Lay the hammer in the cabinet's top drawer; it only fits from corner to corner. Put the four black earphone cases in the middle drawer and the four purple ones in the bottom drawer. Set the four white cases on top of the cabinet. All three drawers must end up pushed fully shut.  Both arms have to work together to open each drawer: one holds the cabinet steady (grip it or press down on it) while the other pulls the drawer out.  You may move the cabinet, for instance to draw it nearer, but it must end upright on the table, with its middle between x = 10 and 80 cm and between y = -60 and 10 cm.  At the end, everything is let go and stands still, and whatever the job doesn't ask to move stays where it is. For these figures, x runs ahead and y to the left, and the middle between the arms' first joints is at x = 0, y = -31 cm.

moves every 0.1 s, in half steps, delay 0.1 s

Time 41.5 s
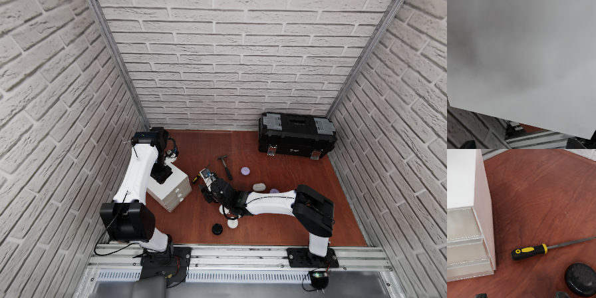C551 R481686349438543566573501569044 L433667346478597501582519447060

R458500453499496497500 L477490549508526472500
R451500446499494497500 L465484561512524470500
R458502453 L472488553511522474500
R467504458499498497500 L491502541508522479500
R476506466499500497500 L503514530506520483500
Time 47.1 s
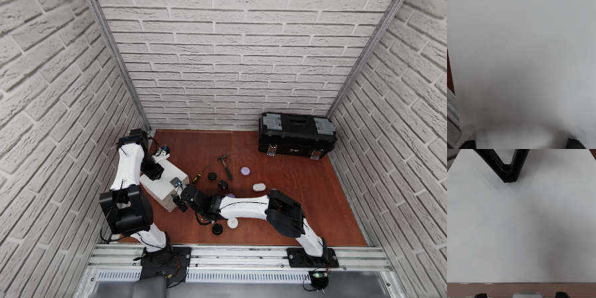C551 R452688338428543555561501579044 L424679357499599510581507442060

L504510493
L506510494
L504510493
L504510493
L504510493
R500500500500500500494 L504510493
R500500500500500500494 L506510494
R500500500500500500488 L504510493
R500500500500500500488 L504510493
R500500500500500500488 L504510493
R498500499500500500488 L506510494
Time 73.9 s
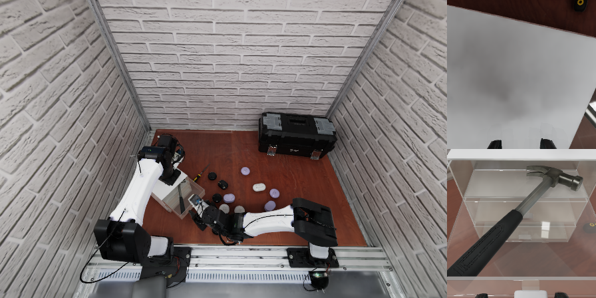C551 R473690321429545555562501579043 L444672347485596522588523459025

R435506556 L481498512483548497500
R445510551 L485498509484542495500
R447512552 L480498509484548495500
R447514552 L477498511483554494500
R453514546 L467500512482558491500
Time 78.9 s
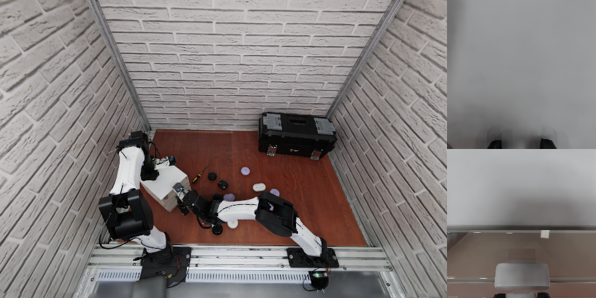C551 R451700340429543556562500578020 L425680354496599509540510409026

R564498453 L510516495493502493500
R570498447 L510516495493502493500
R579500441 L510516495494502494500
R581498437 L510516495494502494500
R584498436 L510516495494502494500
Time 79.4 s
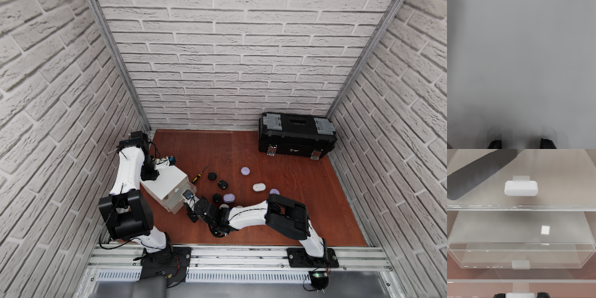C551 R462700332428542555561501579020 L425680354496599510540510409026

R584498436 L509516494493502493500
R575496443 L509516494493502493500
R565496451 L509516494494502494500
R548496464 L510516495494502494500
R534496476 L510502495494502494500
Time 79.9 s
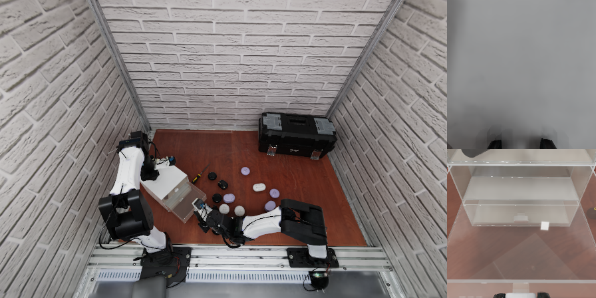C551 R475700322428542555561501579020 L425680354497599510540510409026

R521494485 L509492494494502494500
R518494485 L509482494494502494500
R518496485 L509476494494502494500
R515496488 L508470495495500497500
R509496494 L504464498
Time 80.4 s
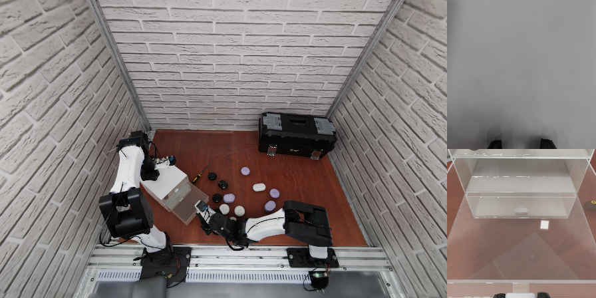C551 R478700320428543555561501579020 L426680354499600507540507408026

R504498498 L500460500
L500460500
L500464500
L500470500
L499474502
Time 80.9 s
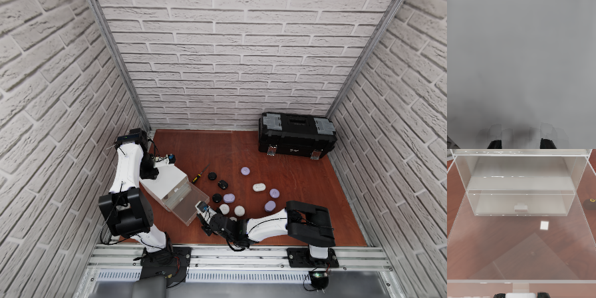C551 R479700319429543555561501579020 L426676354500600506540505408026

L499478502
L500478504
L500478504
L500478504
L498480503
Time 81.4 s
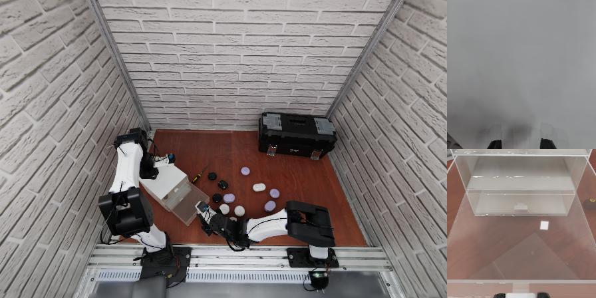C551 R479700319429543555561501579020 L426675354500600506539505408026

L497488501
L498494499
hold
hold
hold
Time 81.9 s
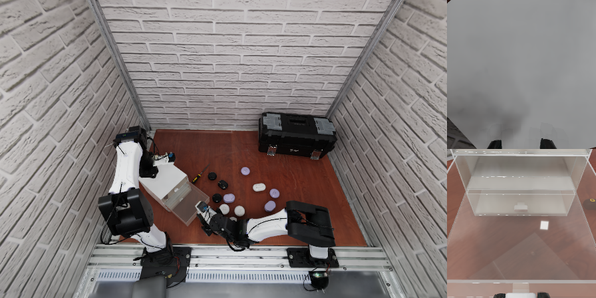C551 R479700319429543555561501579020 L427673354500600506539506408026

hold
R500500500500500500525 L497500501502500501540
R500500500500500500525 L497500501502500501540
R500500500499502502515 L499500502500500500528
R501504506 L499500502500500500508
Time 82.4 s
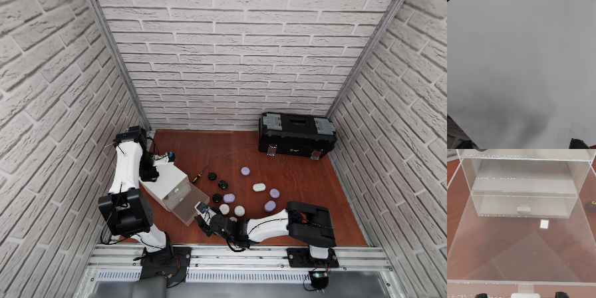C551 R478699318428543555560499580043 L426673354499600506539506408067

R503506507
R501506506
R501506506
R501506506
R516476493 L508476510500506500500
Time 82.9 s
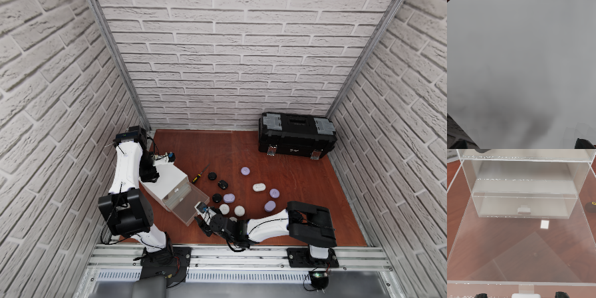C551 R478699318428543555560500580043 L426673354499600507539506408072

R529446483 L517452518500512500500
R534420490499500497500 L540462534497524501500
R531406500500498496500 L559488538493534500500
R524436507500498493500 L555512525487532499500
R531472531498496485500 L555524525487534499500
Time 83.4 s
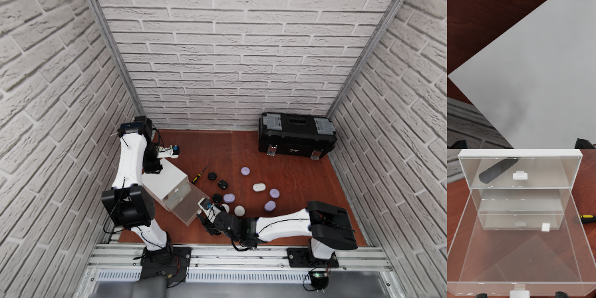C551 R482685317427541555561502579043 L433667362499600509529509405072

R541496551496494479500 L556522527491534499500
R546500559498492477500 L558518528493534500500
R548498555497488482500 L564520530493536500500
R552500546499482483500 L565522528493536500500
R556508546497480482500 L566524526494536501500
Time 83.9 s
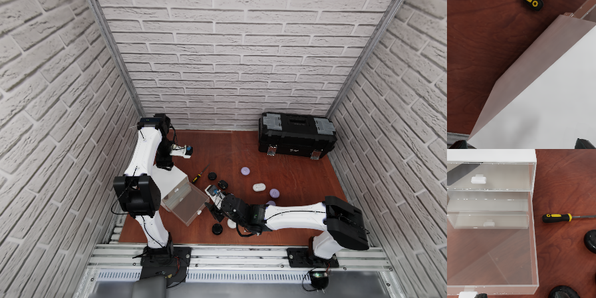C551 R491682329431547555562499578043 L445671369501600504508504400072

R565516543495480481500 L570526524494536501500
R569518537494480482500 L572528523494536501500
R569518529493478484500 L573528526494536501500
R572516523494478487500 L575530523494536501500
R575514520493478489500 L576530518494536501500
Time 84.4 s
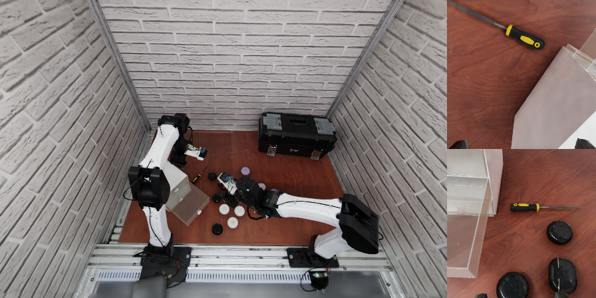C551 R505682341433553552559496581043 L461676374501600501485501401072

R575514516492476490500 L577532512494536501500
R576510509493476493500 L579532509497536501500
R577510501493474496500 L580534507496538502500
R579510494493474496500 L582534508497538501500
R548508487495476497500 L556524509497526501500
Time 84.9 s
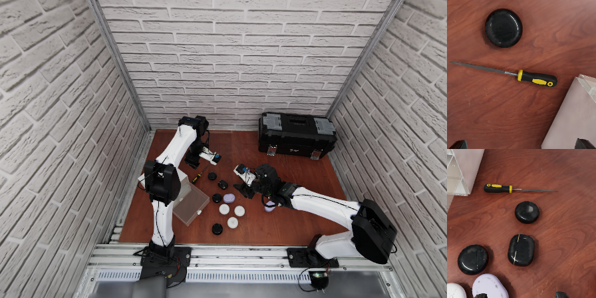C551 R520682349433557547556497583043 L476681376500600498465498406072

R548506483494476501500 L550534503497524501500
R556506478493476503500 L549540500497524501500
R570504477494478506500 L557548500497526501500
R552500480495482504500 L549546497496522502500
R537500471497480505500 L528554496496514502500
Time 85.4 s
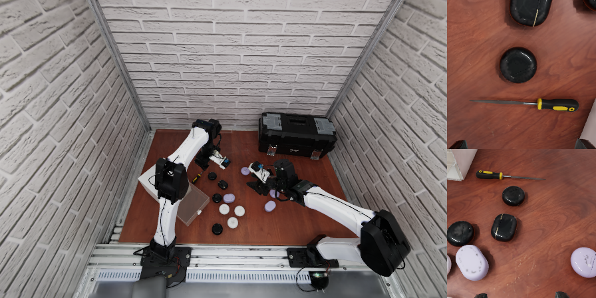C551 R537681352429556543551499586043 L489687377500600498448498414072

R531502469497480505500 L508554498496508502500
R532502468496482507500 L502556497496506502500
R528500473496484507500 L501548498
R520502472496484507500 L500542500
R514504473497486505500 L501536498
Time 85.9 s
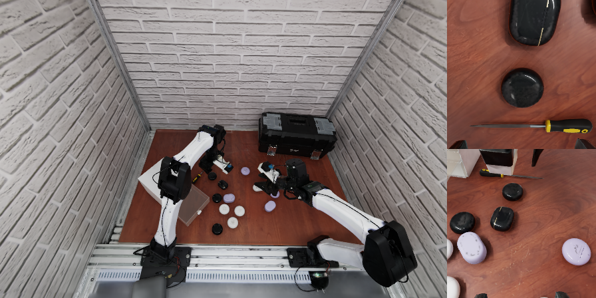C551 R544680350425553541548500588043 L492695376499600497445497416072

R513504475497486505500 L501532498
R512504477497488505500 L500532496
R514502478495488504500 L501534494
R512504477495488504500 L500534493497504501500
R506504478495490504500 L500528493497504501500
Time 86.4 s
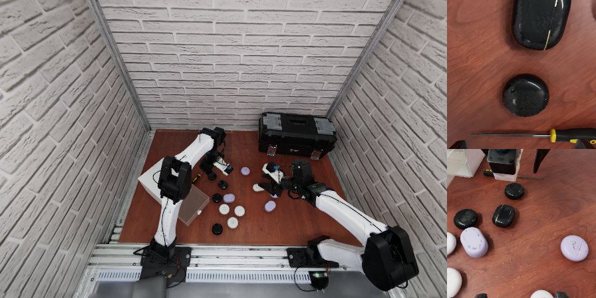C551 R547679349423551539546500589043 L493698377499600498445498416072

R501504479496490502500 L500522493497504501500
R498506480496490502500 L500514493497504501500
R499506483494492501500 L500512493496504502500
R498506485494492501500 L499510490494504501500
R498506485494492501500 L500508493
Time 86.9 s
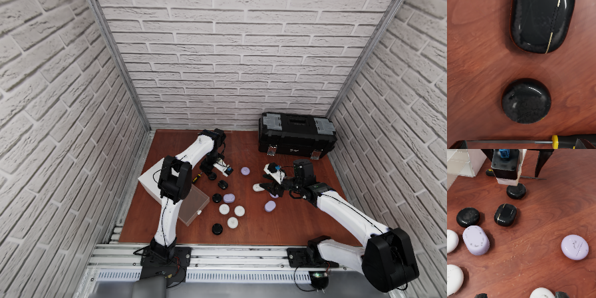C551 R548679349423550538544500590043 L493701377499600498445498417072

R498506487496494502500 L500508493
R498504492 L499508494
R499502494 L499506494
L499504494
L500502496
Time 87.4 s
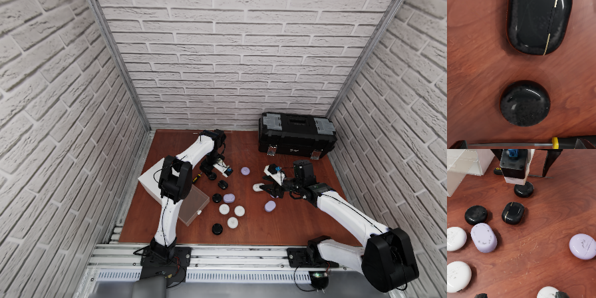C551 R548680347421550535542502591043 L493702377499600497443497418072

L500500496
hold
hold
hold
hold
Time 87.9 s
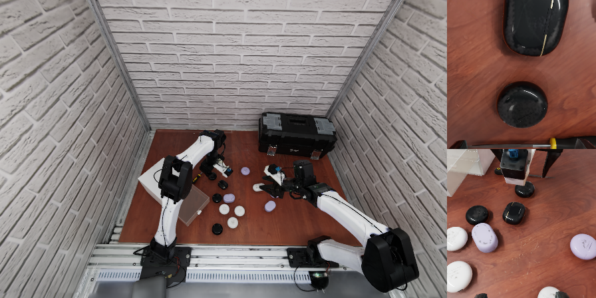C551 R548680346421550535541503591043 L493702376498600496443496418072

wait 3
L500520500
L500538500
L501542503
L504540509
L507532516509500496500
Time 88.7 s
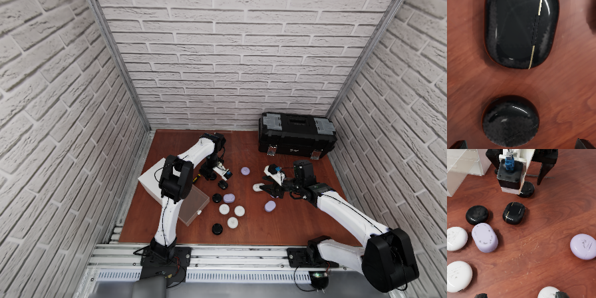C551 R548679346421550535541503591043 L492706374497600493443492418072

L506528513508500498500
L505524515508500498500
L507518516508500498500
L503520514507500497500
L503522511
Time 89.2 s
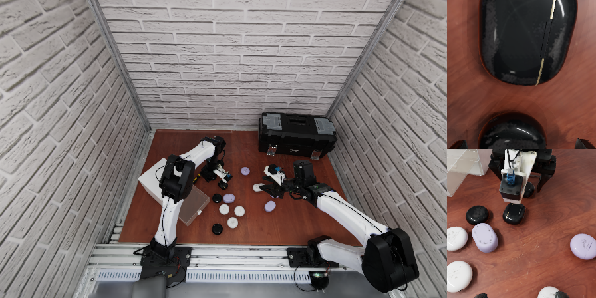C551 R548679346421550535541503591043 L492712374498600494443494418072

L503522511
L503516511
L502510513
L503504511
L503502511
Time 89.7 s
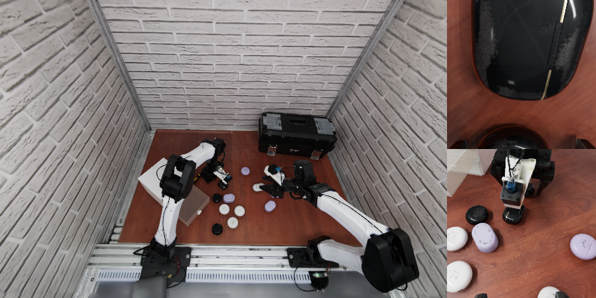C551 R548679346421550535541503591043 L492715374498600494443494418072

L501502510
L501502510
L500502507
L500502504
hold
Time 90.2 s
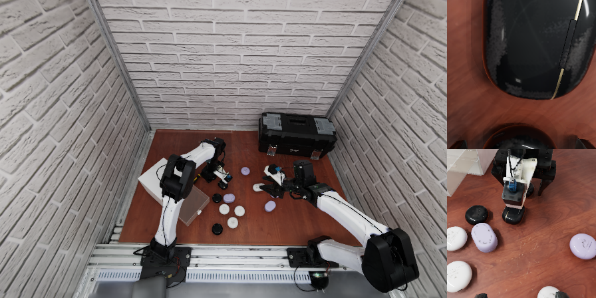C551 R548680346421550535542502591043 L493715375499600496443496418072

hold
hold
hold
hold
L498500499500500500460
L498500499500500500460
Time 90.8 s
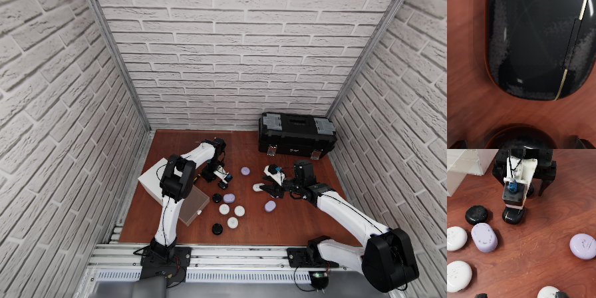C551 R548680346421550535542502591043 L493715375499600496443496418063

L498500499500500500460
L500498500500500500460
L500498500500500500460
L500498500500500500460
L496466488
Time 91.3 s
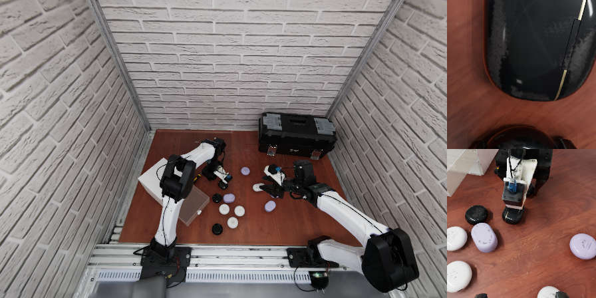C551 R548680347421550535542502591043 L493715375499600496443496418049

L492432479
L489392465
L486354458
L483332455507498497490
L483330447509500496490
L476364431510500495490
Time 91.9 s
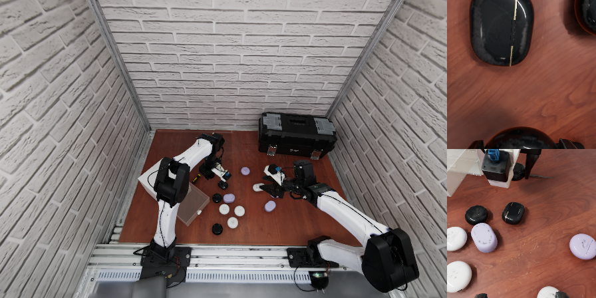C551 R548679347421550535542502591043 L490700370499600495443496418049

L471398417509500494490
L470426416509500494490
L469448413510502492490
L470462418512502491490
L473468422516502489490
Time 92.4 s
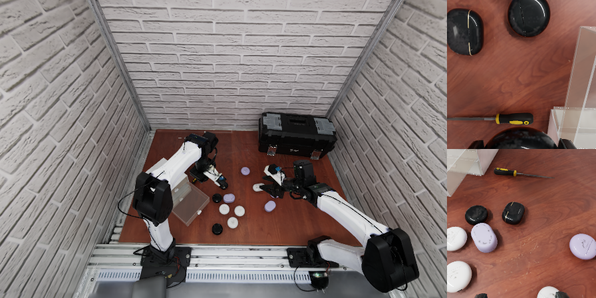C551 R548679347421550535542502591043 L484685354501600499442500418049

L477478430520502487490
L479488435523504486490
L481496439523504486490
L491518454522504488490
L501534472519502488490
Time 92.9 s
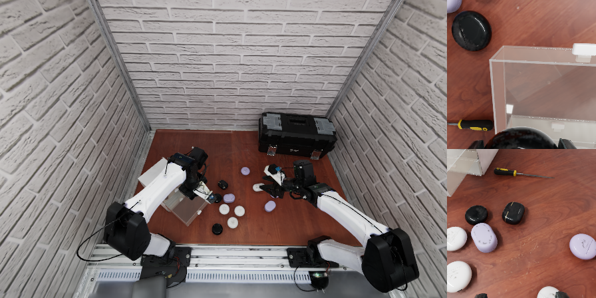C551 R548679347421550535542502591043 L476685336506600506441508419049

L509534489516502489490
L518528509515500491490
L522520521517500492490
L524516522515500491490
L521514520514498492490
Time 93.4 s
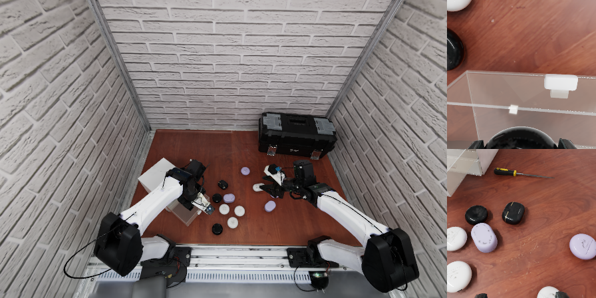C551 R548679347421550535542502591043 L476694331508599508440511421049

L516510519511496493490
L517508518510496495490
L514506516509496494490
L515508514508498495490
L513508513508496495490
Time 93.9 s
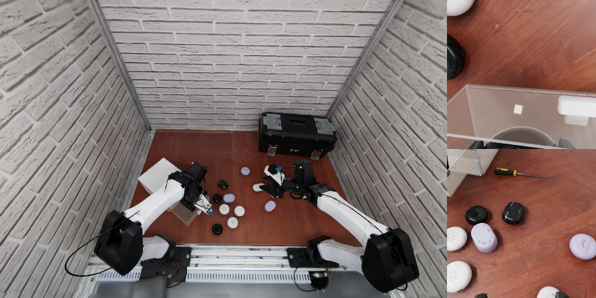C551 R548679347421550535542502591043 L477699332509599510440514421049

L513508513508496495490
L510502513508496495490
L509494512507496497490
L509492512507498497490
L509492512507498497490
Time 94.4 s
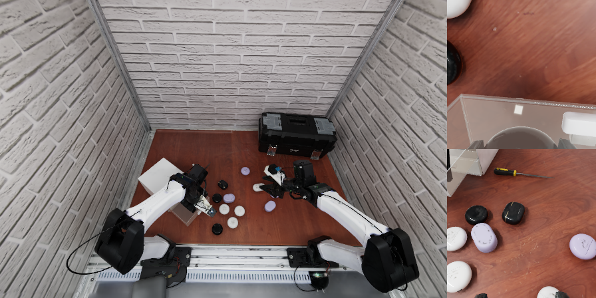C551 R548679347421550535542502591043 L478702332510599511440514421049

L509492512507498497490
L509492512507498497490
L509492512507498497490
L506492513507498497490
L504492509
L500494504
L497494501
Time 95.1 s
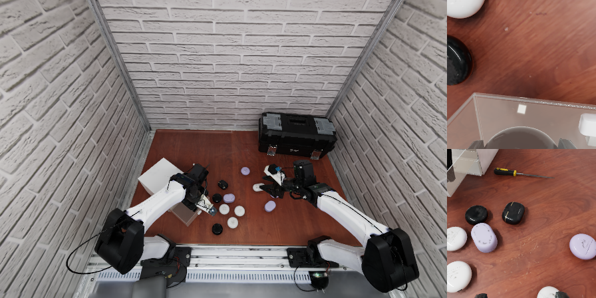C551 R548679347421550535542502591043 L479701333511599513441517421049

L497496501
L497494501
L497496501
L497496501
L500496500
L500496500
L500496500
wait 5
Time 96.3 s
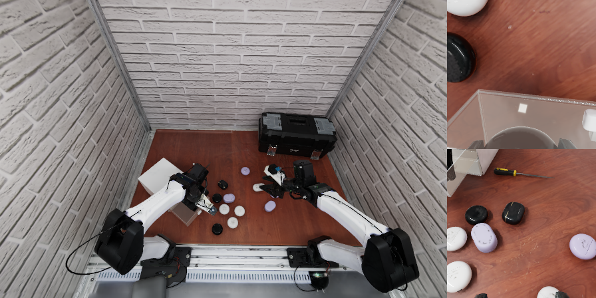C551 R548679347421550535542502591043 L479701334511598514441518421049

hold
L500500500500500500514
L500500500500500500508
L500500500500500500507
hold
hold
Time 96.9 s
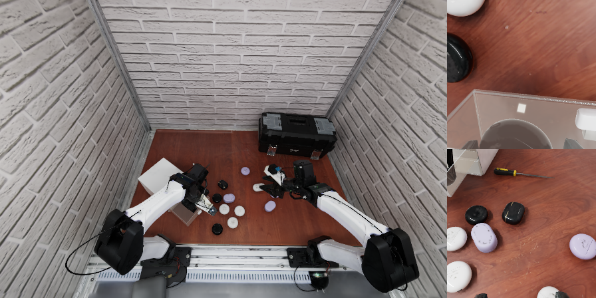C551 R548679347421550535542502591043 L479700333511599513441517421057

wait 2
L494464499
L485428498
L490406505497500501500
L492408509493502503500
L512452522486506508500
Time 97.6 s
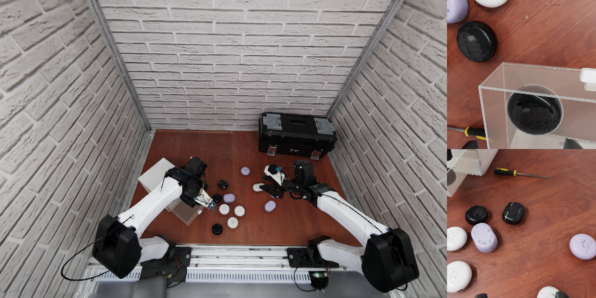C551 R548679347421550535542502591043 L479688336512598518442522422057

L529494529477508511500
L537522535473508514500
L546532540478510512500
L551530543482508510500
L554534545484508511500
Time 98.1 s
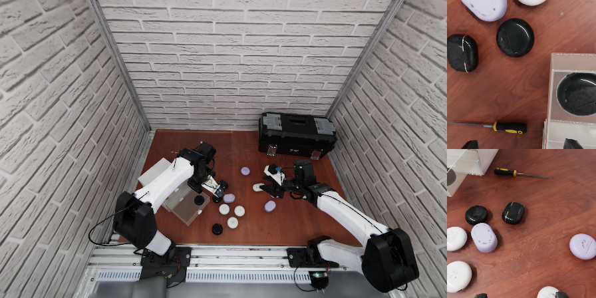C551 R548679347421550535542502591043 L487684347509599510439513422057

L536530529488506509500
L534538525487504510500
L535544524487504510500
L546550536487504510500
L535550524488504509500
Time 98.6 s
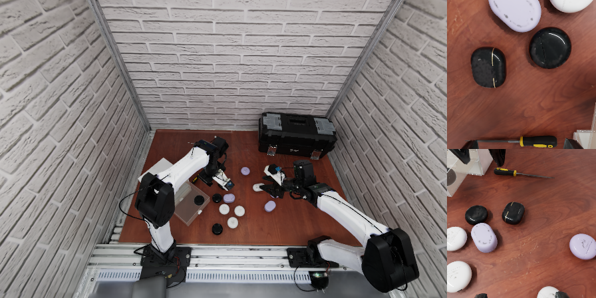C551 R548679347421550535542502591043 L497688356506600505435507424057

L525548513489502510500
L520540510490502508500
L523538512490502508500
L519540507490502508500
L512540500489502510500
